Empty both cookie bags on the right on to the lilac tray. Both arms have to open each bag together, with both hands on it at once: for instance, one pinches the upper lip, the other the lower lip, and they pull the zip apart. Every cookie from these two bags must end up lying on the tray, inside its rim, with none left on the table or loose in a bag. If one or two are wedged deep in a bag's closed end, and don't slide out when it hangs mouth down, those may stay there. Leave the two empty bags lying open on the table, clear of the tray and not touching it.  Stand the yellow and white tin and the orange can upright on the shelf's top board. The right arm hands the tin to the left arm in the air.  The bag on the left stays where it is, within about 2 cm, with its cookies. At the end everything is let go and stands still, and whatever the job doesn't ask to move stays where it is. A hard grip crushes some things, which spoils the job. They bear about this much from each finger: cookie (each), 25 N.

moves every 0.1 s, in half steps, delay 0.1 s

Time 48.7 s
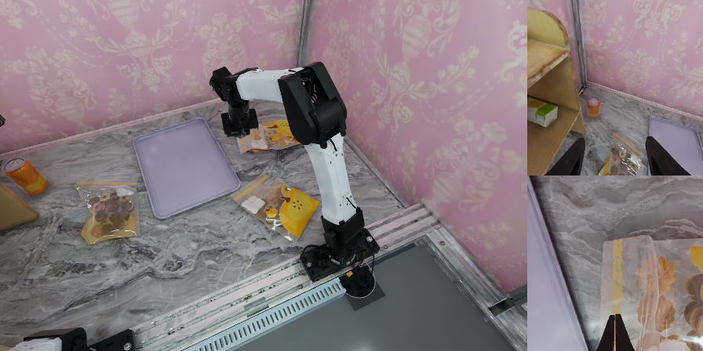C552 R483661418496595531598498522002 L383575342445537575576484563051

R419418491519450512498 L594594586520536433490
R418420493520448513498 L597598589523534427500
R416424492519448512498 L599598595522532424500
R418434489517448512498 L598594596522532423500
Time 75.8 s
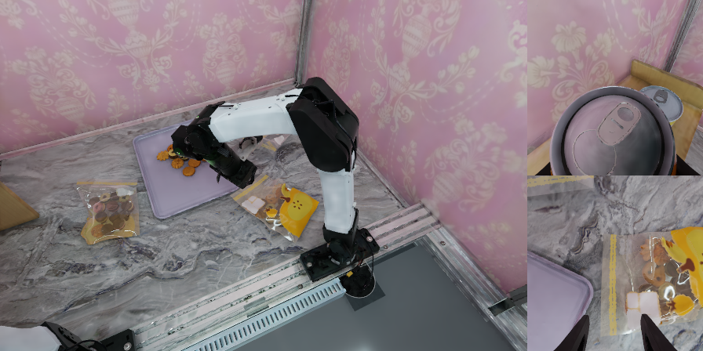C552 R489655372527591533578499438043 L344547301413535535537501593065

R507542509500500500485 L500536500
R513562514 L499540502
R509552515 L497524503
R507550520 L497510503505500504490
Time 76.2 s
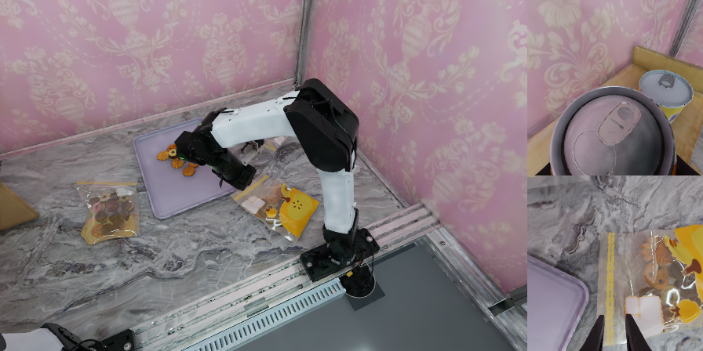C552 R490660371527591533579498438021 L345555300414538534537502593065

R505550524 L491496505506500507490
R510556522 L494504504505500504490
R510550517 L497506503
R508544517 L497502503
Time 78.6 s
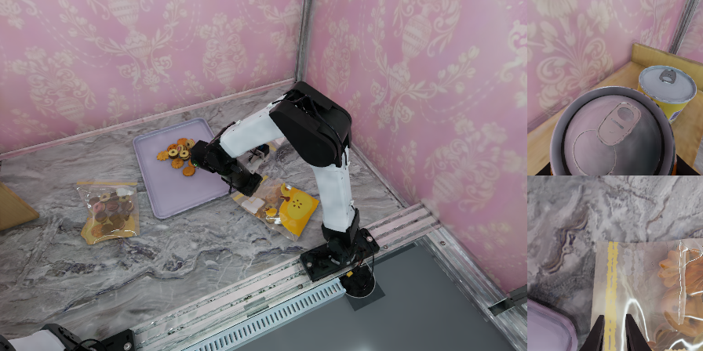C552 R493674377527590533579499438021 L344558301413536535538501593065

hold
R499502497499500502479 L500506500
R499502497499500502479 L500512500
R500502496497500501493 L500510500
R502500496 L500510500
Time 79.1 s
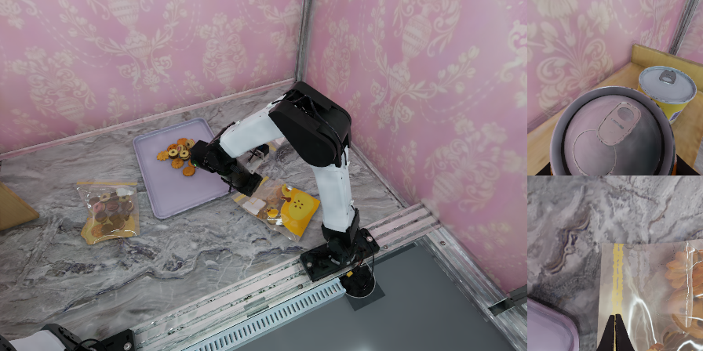C552 R493674377527590534579500438002 L344558301413534535538501593065

R502500496 L498510499
R502500496 L498512499
R502500496 L497512501499500497522
R502500496 L498510499497500497522
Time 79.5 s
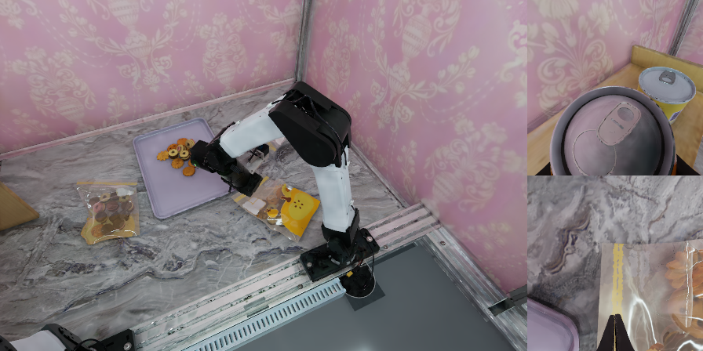C552 R493674377527590534579500438002 L344557301413533536538501593068

R502500496 L500512500497500497516
R502500496 L501524498493500491500
R502500496 L501526498493500491500
R502502496 L501526498493500491500
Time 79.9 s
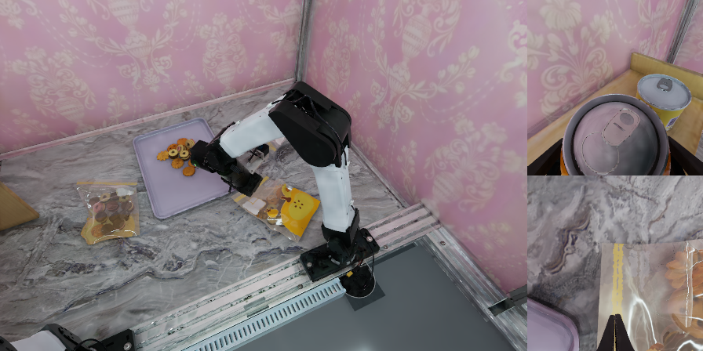C552 R493674377527590534579500438002 L344556301412530536538500593086

R502502496 L501524498493500491500
R502500496 L500520500494500493500
R502500496 L499516502495500496500
R502500496 L499510502
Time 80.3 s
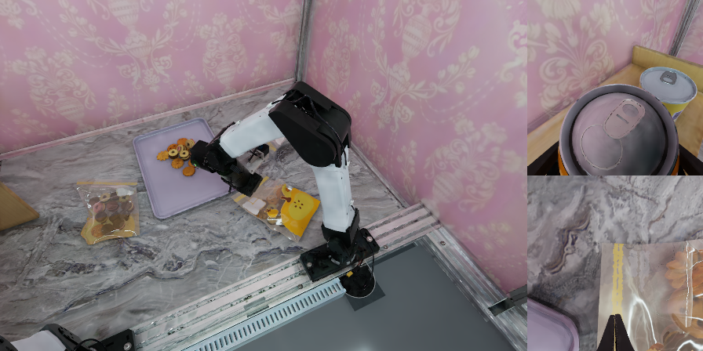C552 R493674377527590534579500438002 L344558301413534535538501593086

R502500496 L499504502
R502500496
R502500496
R502500496
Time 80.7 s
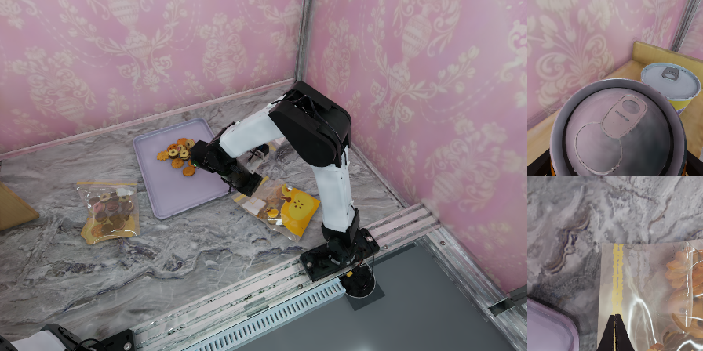C552 R493674377527590534579500438002 L344559301413535535538501593086

R502500496
R502500496
R502502496
R502500496
R502500496
R502500496
R502502496
R502500496
R502500496
R502500496
R502500496
R502500496
R500494496 L508496497
R499488497 L516494494
R496468500 L540488482501504503500
R490450502 L563482470503506503500
R483424508 L596482465505512504500
R482406512500496500498 L618486468505518504500
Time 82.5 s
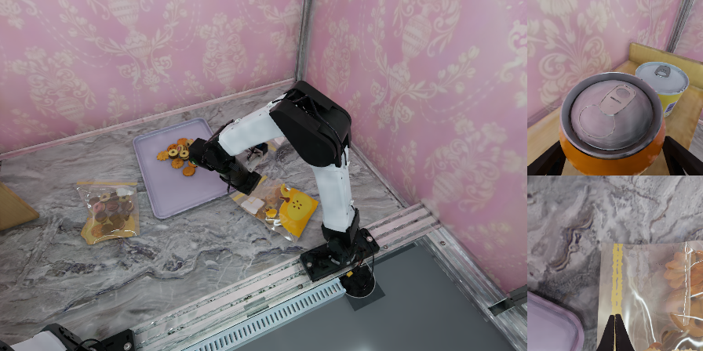C552 R491672378526591533579500438002 L349557300413533538540501592086

R486400513500488496498 L629506488505526498500
R488402512499478493498 L628526501506530492500
R487416514499466491498 L623550518506534485500
R482426516499456493498 L607570531503532482500
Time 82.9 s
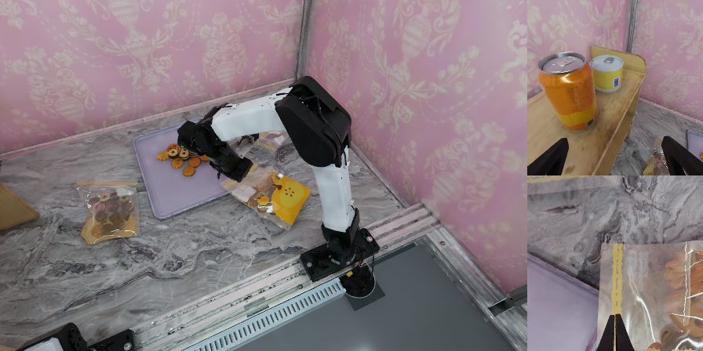C552 R485662381522591534582502443002 L375555303428527564565495575086

R478440521501444494498 L583584534505520478460
R468446528502438494498 L567586537507510475460
R460448533503432499498 L553590553511508465469
R449444539505430504498 L559588571513514454489
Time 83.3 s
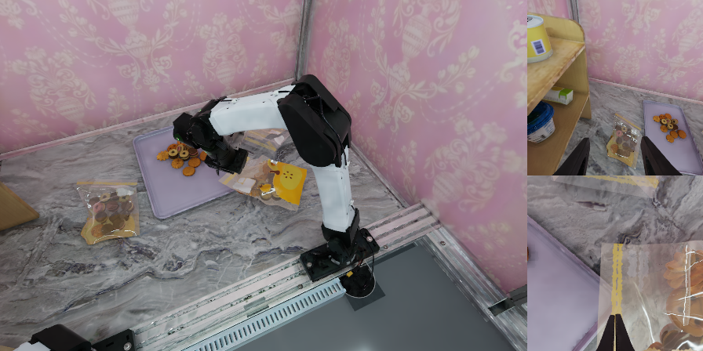C552 R482659383518592536594496465002 L394568313451534580582487556044

R441444540506430507498 L561590591518518438495
R439442541508428508498 L571590609518524427500
R436442542509428510498 L577594620519528421500
R434442541509428510498 L584590623519532419500
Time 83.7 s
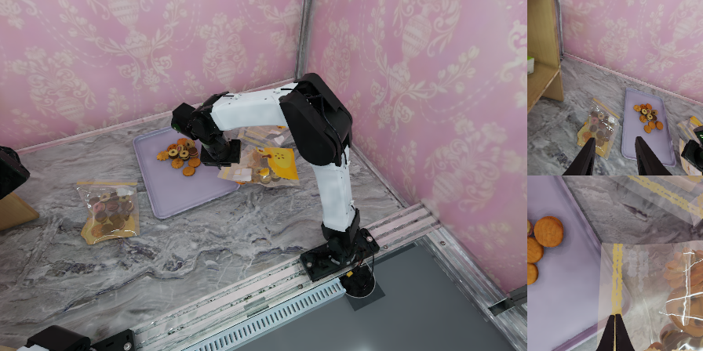C552 R475657387506593537600495497002 L400587326464543583577465552036

R434442543509428510498 L588588625520532417500
R429442544511428511498 L587588627520532417500
R429448544509428510498 L585586626520530417500
R431454540509426508498 L582578622521530415500
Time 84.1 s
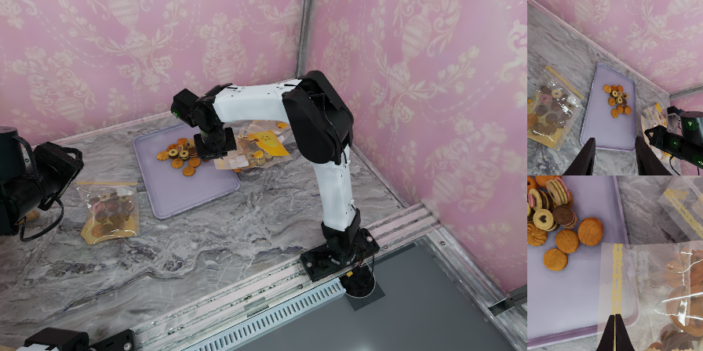C552 R468654392492593535595497530002 L411607344491550586564437543036

R431454540509426510498 L581572622523528416500
R429450539509426510498 L577562620525526417500
R429448539510430513498 L576558622527526418500
R431446538510432513498 L574556621527526418500
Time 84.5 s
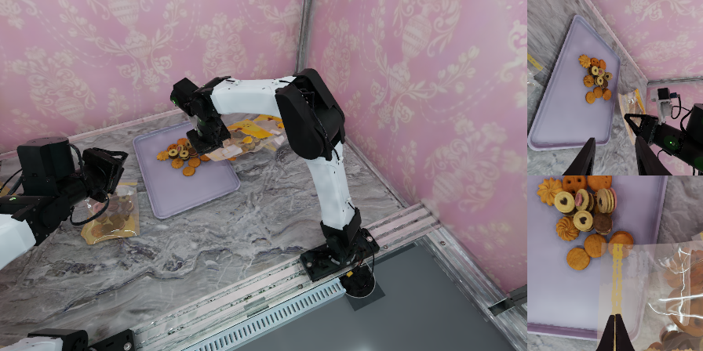C552 R460653396480594528580499560003 L421628363519548586539416538036

R444452528509440510498 L570550617528524419500
R453452523509448510498 L567542613528524419500
R464454517509460510498 L558524599529520428500
R472456514509470510498 L549504589528518434500
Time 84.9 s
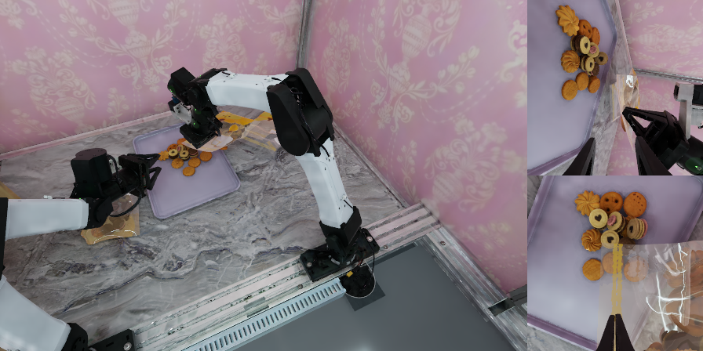C552 R453652400472594521562501579002 L431649381542535584508407535036

R477456512509480510498 L535468570530514450500
R481456514509488510498 L528456551529512462500
R481456514509494510498 L519458526521510476500
R483456514511496511498 L512468512513508484500
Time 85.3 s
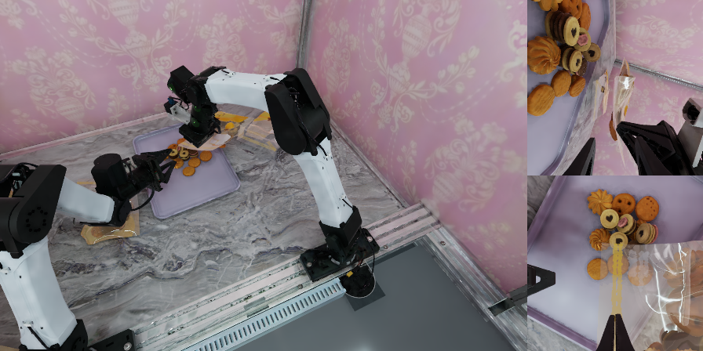C552 R452652400471594517554502584003 L436652391551516584487404526036

R482456516511498511498 L507482503506506492500
R485460515511498511498 L506490502502504494500
R488466512509498510498 L506496502
R492476508506500507498 L503498503
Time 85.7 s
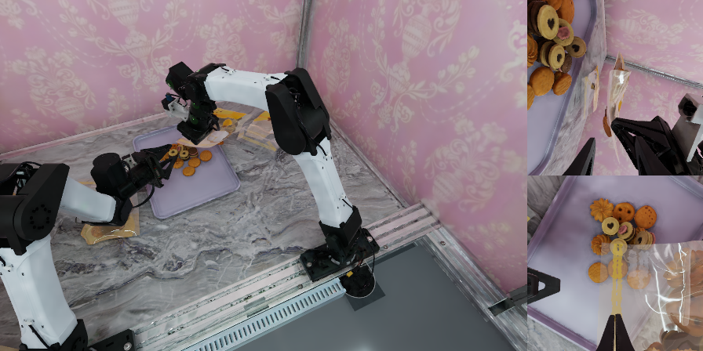C552 R451650401469593518553501585003 L436649392553511584484404523036

R496478505504500506498 L503500503
R494480504504500506498
R497482503504500506498 L502506501
R497482503 L500504500
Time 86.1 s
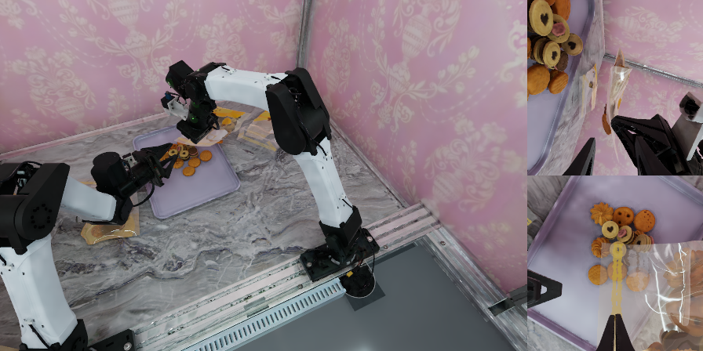C552 R450649401467593519552501585003 L437649392554510584483404522036

R499486502
R500492500
hold
R503506499
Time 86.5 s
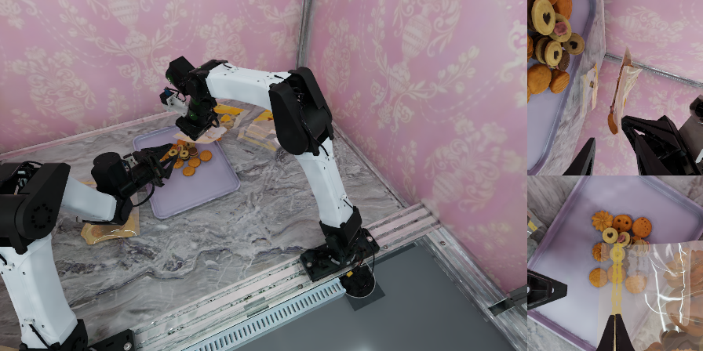C552 R450646402465591521552501585003 L437649392554510583483404523036

R503506499
R503506499
R501506498
R501506498
R501506498
R501506498
R501506498
R501506498
R501506498
R501506498
R501506498
R501504498 L505500509
L510500517
L516500529502500501500
L521506533
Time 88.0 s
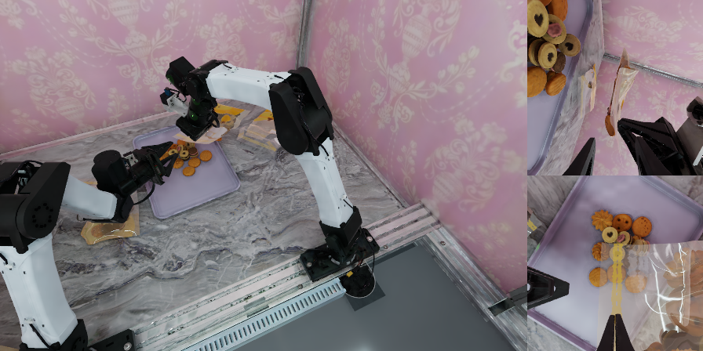C552 R450646402465591521552501585002 L437648394554509583483404522036

L522510531
L514510523
L509508519
L507506518
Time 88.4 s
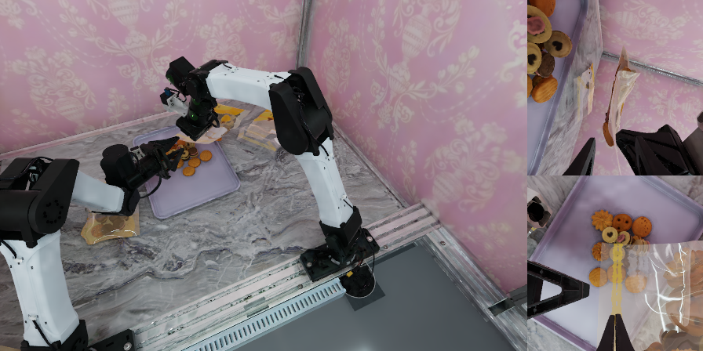C552 R450646402465591521552501585002 L441648399555508583483404521036

L510508517
L510508517
L509510515
L507510514
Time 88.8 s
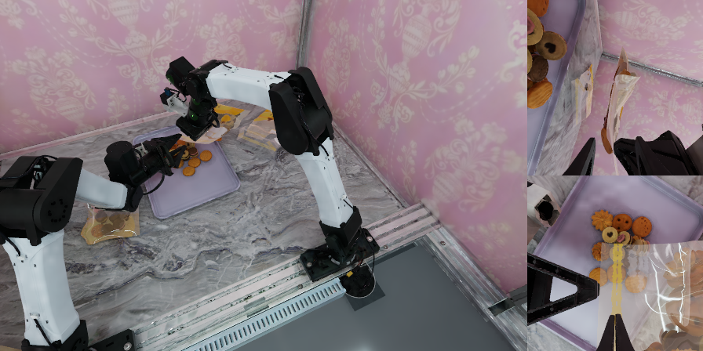C552 R450646402465591521552501585002 L442648401555508583483404521036

L507508514
L507508509
L504508506
L501508503
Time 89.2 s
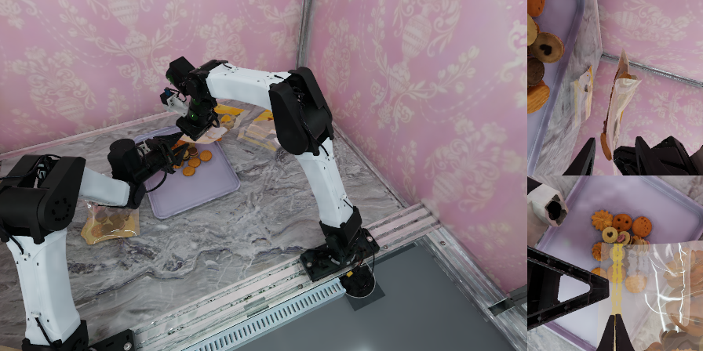C552 R450646402465591521552501585002 L443648403555509583483404521036

L501508503
L501506503
L501506503
L502504501
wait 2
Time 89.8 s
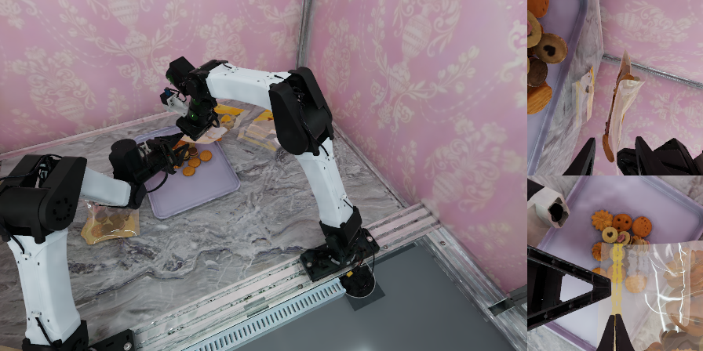C552 R450646402465591521552501585002 L443649403555509583483404522036

hold
hold
L500500500500500500464
L500500500500500500464
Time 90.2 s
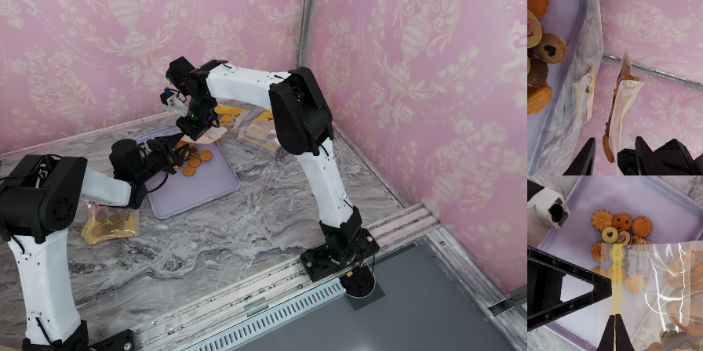C552 R450646402465591521552501585002 L443649403554510583483404522026

L500500500500500500485
hold
R497500503 L496500500
R497500503 L496500500
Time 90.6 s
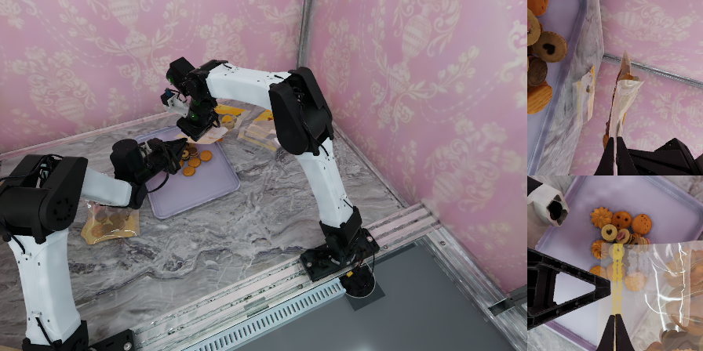C552 R451647402466592520552500585002 L444649403555510583484404522002

R497500501
R496500500
hold
hold
R497500503
R497500503
hold
R497498503
hold
hold
R497498501
R497498501
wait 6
R497498501
R497498501
R497498503
R497498503
R497498501
hold
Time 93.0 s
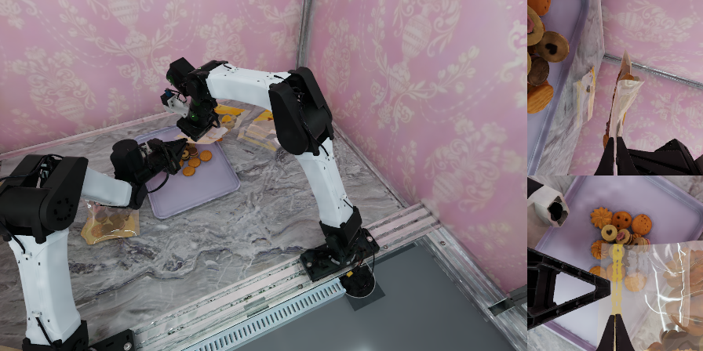C552 R450647402466592521552500585002 L444649403555510583483404522002

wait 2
R501490503492502503498
R501480503485502509498 L501500498
R501464503473500517498 L501502498
R502450505461500525498
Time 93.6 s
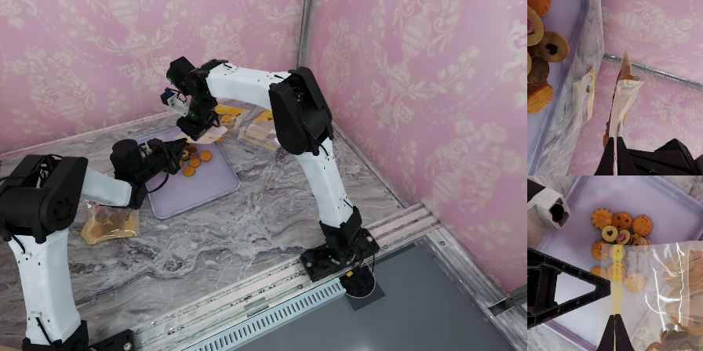C552 R450646402464592519552503585002 L444649403554510583483404522002

R506444507454500526498 L501506498
R510448507451500527498 L503510499
R511460505456500522498 L503512497
R513470501462500518498 L506514496
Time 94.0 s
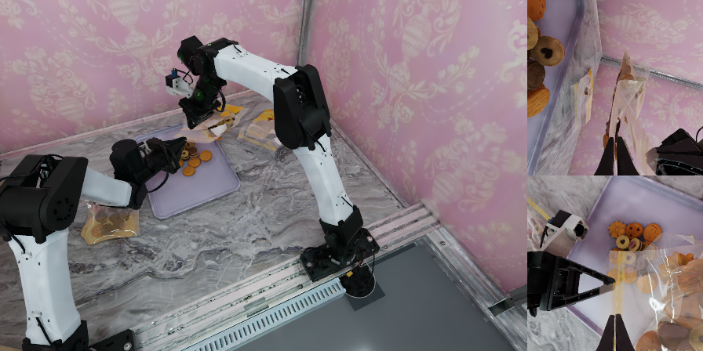C552 R450637404451587501551527582003 L443648404553509584484403520002

R512484497474498510498 L506512496
R510494491483496504498 L506512496
R509498489487496499498 L506510496497504501521
R509502489489496500498 L506510496497504501521
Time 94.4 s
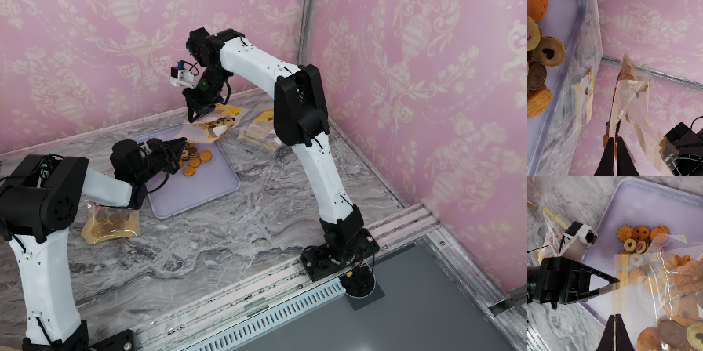C552 R450633406446584494550538578002 L443649404553509584483404521005

R510504487490496498498 L504512495498504504514
R513508484489496495498 L503512497499502506500
R514510482490496493498 L503514499499502506500
R513510484490496493498 L501512498499502506500
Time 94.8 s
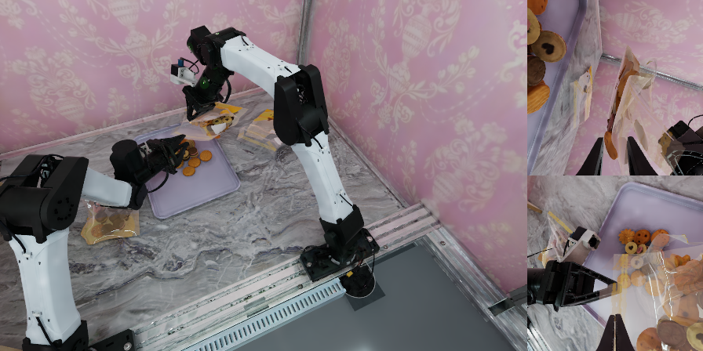C552 R450633406444582493549540577002 L444649403554508584481404522022

R511508485493496495498 L497510492
R509506489495498496498 L493504486
R505502493 L478498469
R503502497 L467486455
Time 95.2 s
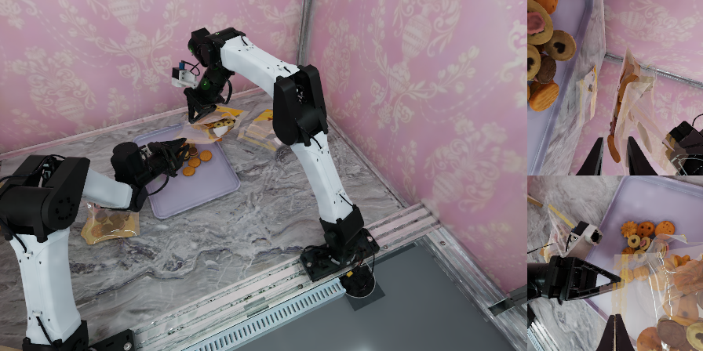C552 R451634404446583489549542576002 L444651402555510583483404523022

R499506502505500498498 L447472436502496505500
R494508504512500497498 L435462424504494511500
R491528501521500492498 L428444419508492521540
R491544496529500484498 L425428420515492530540
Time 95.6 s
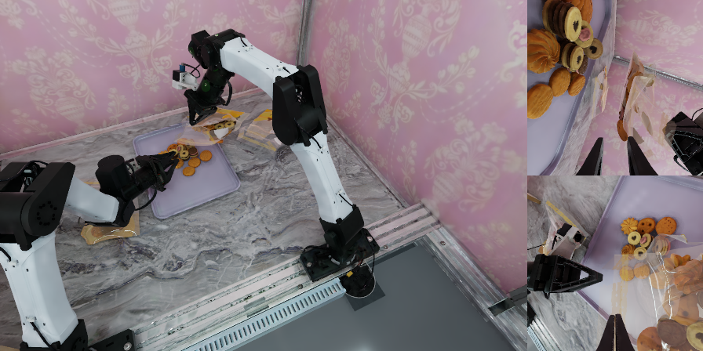C552 R451636404447584489550541576003 L436654390553516583486405527031

R485550489541500481498 L421428420515490546540
R476540490552500481498 L415440420513488556534
R475524498557502483498 L411454418507486564524
R477516512558504486498 L407466417503484569508
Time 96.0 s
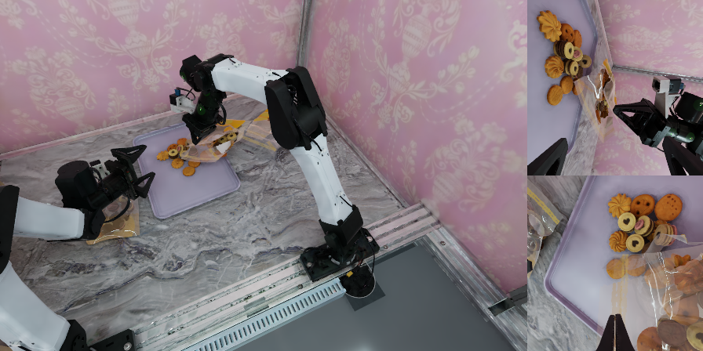C552 R451651399460591496551526582003 L422643377544519588504402519091

R483502523555508489498 L406476414500480572500
R491492527551510487498 L405484411497480573500
R493478525548510490498 L405490411493478571500
R497470523546508489498 L406492414493478571500
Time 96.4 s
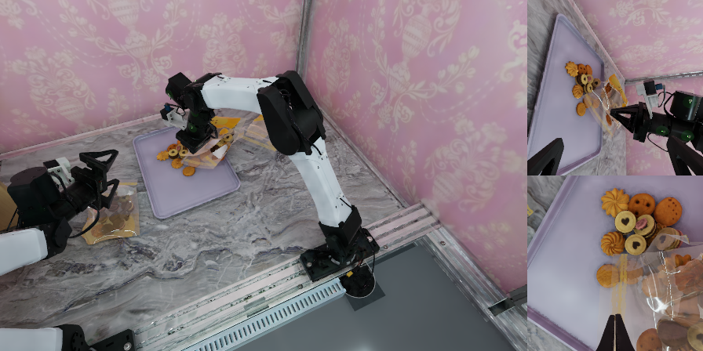C552 R448657398468594513550505587003 L408635364527526593534407516095

R501470518543508490498 L420496422491482561500
R504470517541508490498 L431500431492484555500
R506470518542508488498 L452504449491490542500
R505470519542508488498 L466506462491492531500
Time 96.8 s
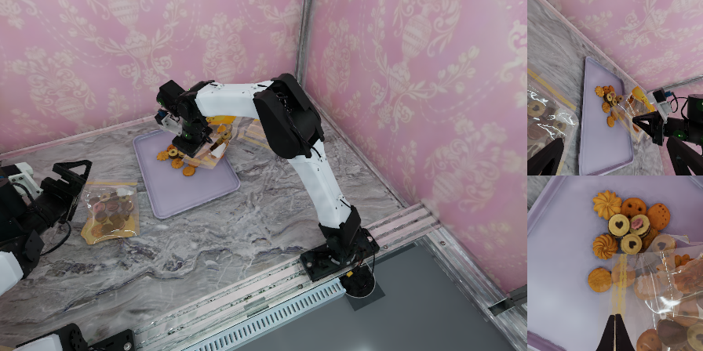C552 R447658398474593526549489586003 L395632353510531594558421520095

R508472523542506488498 L482506477494496519500
R510474522542506488498 L487502484497496512500
R510476522543506486498 L491498490499496508500
R511474520546506485498 L492494492499496506500
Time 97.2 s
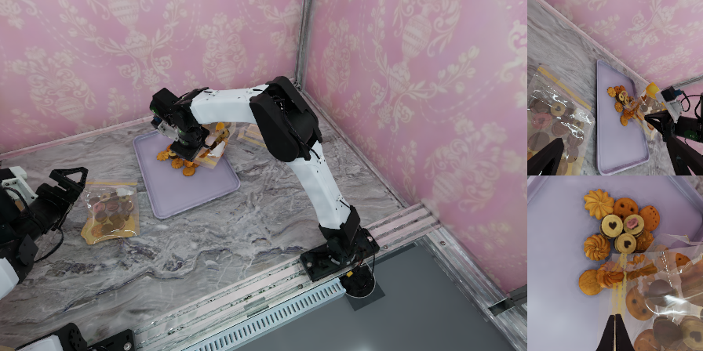C552 R447659399481591538547475585003 L393633350506535593564427523095

R507476518549506482498 L492490492500496504500
R505480513553506479498 L492488492502496505500
R502484510559506475498 L493488495503496503500
R502492505562506472498 L494492498
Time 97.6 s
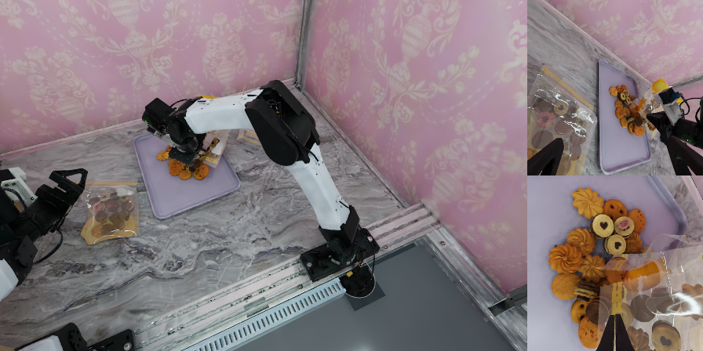C552 R447658399488584553543456579003 L393633349505535593565428524095

R505502504564508469498 L496498498
R507512503564508467498
R511516505565510465498
R514512504565510465498
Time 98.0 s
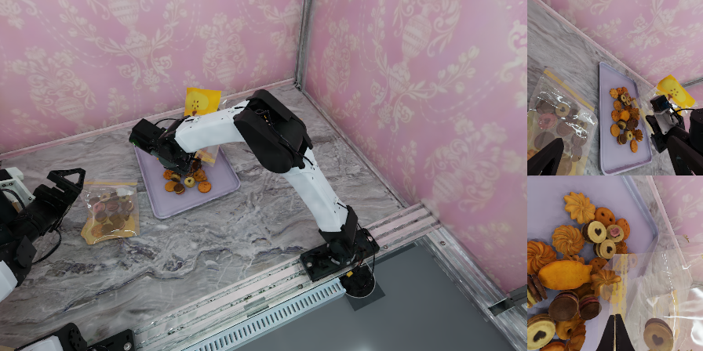C552 R445659398496569573534433565003 L392633349504535594565428524095

R514504504562510468498
R512498503558508471498
R514492502550508476498
R515492500541508481498
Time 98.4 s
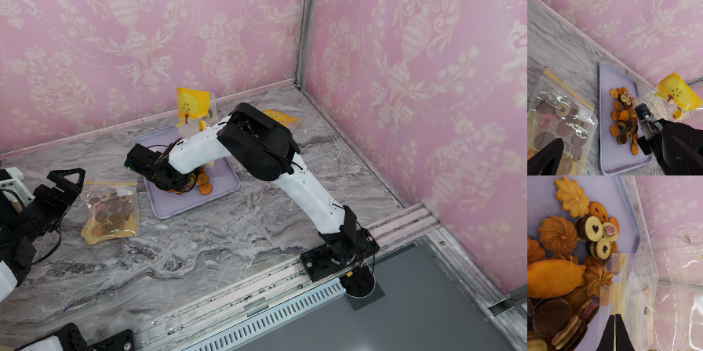C552 R444661398504550587523415548003 L392633349504535594565428524095

R515490500532508487498
R514492497523508492498
R515478496529510499498
R516462494536510507498
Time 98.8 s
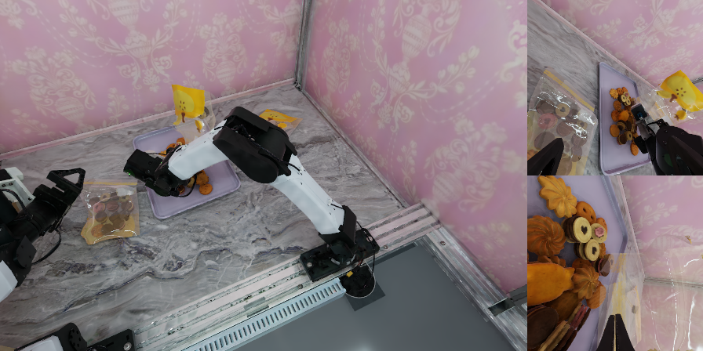C552 R444660399506540591520410538003 L392633349504535594565428524095

R515438491554512521498
R513410490568512534498
R507404494559512536498
R504400495544512534498
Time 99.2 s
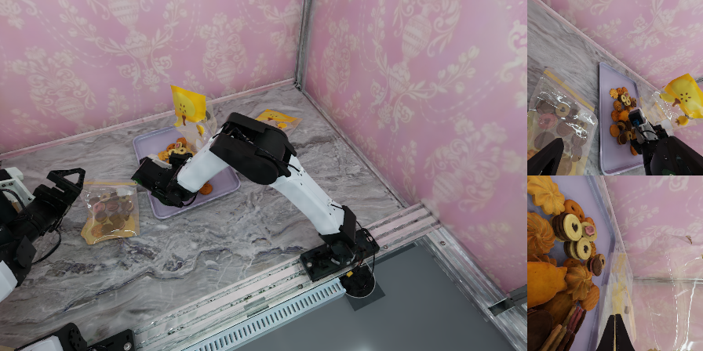C552 R445659399505524597521405522003 L392633349504535594565428524095

R507450494502512512498
R513508490460508481498
R515518489459506478498
R530520487470506483498
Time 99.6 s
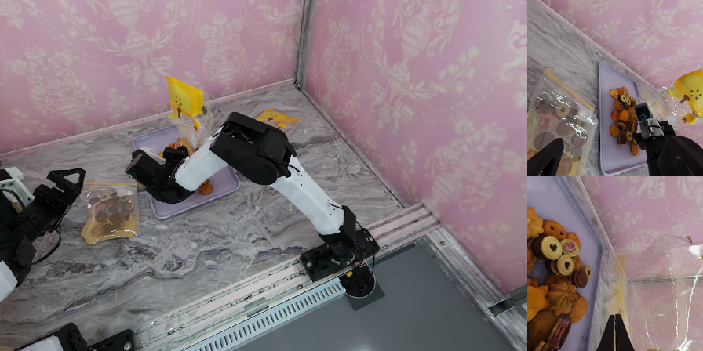C552 R441654400504523597525406521002 L392633349504535594565428524095

R538492483512510503498
R534448486550512530498
R525434493553512534498
R512420497544512534498
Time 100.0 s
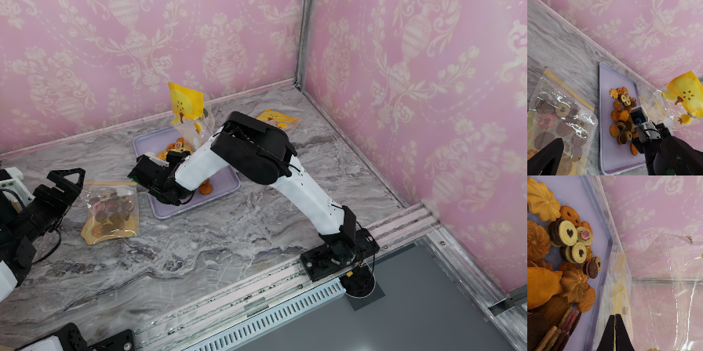C552 R445658399505524597520405523002 L392633349504535594565428524095

R506448496510512517498
R510500491475510493498
R515514489471510487498
R523514488481508489498
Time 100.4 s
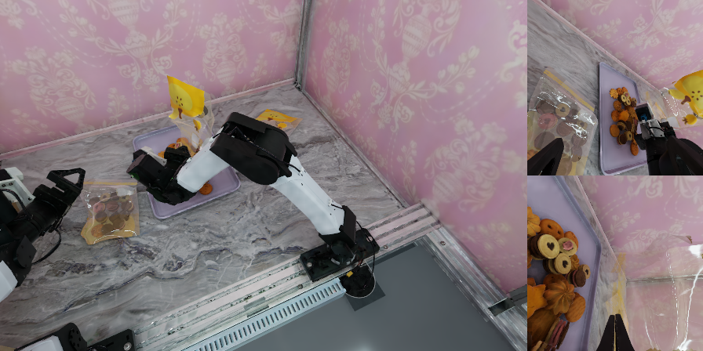C552 R442653400505521598526405519002 L392633349504535594565428524095

R534520486489508489498
R529512488496506494498
R521502492
R516494494503506503498
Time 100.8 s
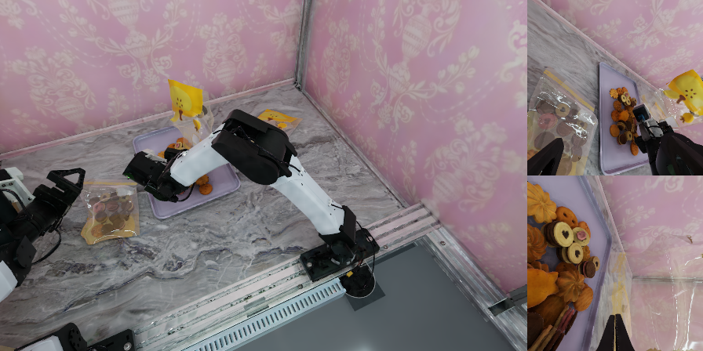C552 R444656399507529595521406527002 L392633349504535594565428524095

R512492497505506504498
R510490498506504502498
R507488499506504502498
R507488499
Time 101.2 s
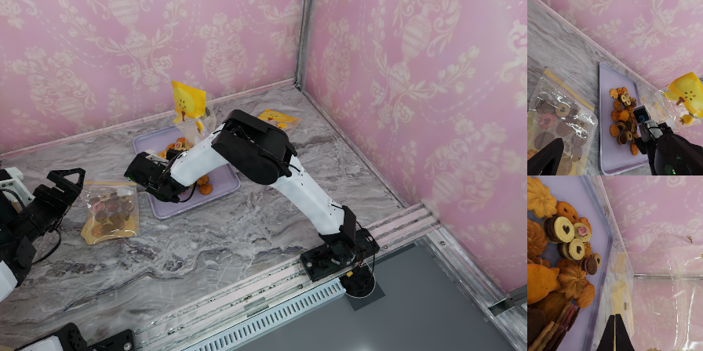C552 R445657398508529595522406527002 L392633349504535594565428524095

R503486499
R501488498
R498492499
R498496499
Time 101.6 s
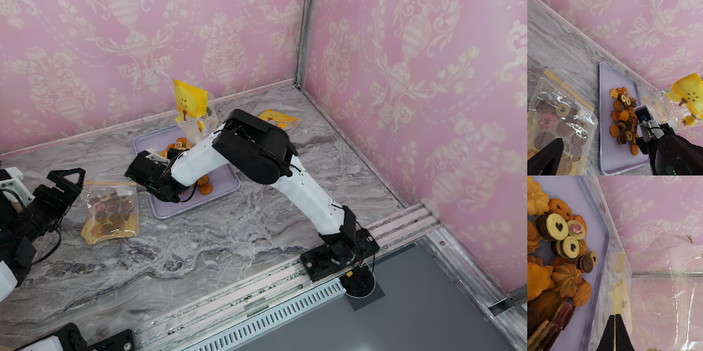C552 R446656398510527596523406525002 L392633349504535594565428524095

hold
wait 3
R496470498522500514498
R498440499546502529498
R496442500543502527498
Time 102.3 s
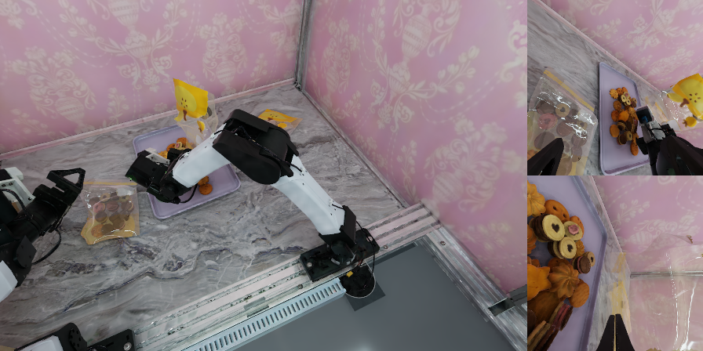C552 R447655398509523597524405520002 L392633349504535594565428524095

R488446503530502526498
R489488506488500502498
R491542505450498474498
R494552504450496470498
